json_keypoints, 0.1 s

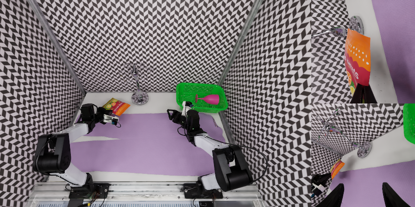R 401 -156 175, 80 52 -29, 20 -69 -69, 66. L 444 252 124, 77 -42 -49, -43 23 -87, 2. Camera -114 -52 881, 64 0 -77, 0 -100 0
{"right": {"points": [304.5, -218.7, 209.7, 391.8, -125.9, 204.8, 409.3, -185.6, 145.1]}, "left": {"points": [352.1, 301.9, 183.4, 439.1, 254.6, 114.8, 448.6, 249.5, 133.9]}}

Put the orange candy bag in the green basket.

{"right": {"points": [285.3, -182.1, 185.4, 371.0, -91.3, 211.0, 381.1, -118.8, 130.3]}, "left": {"points": [335.0, 240.1, 190.5, 418.8, 179.9, 128.6, 426.1, 174.9, 146.5]}}
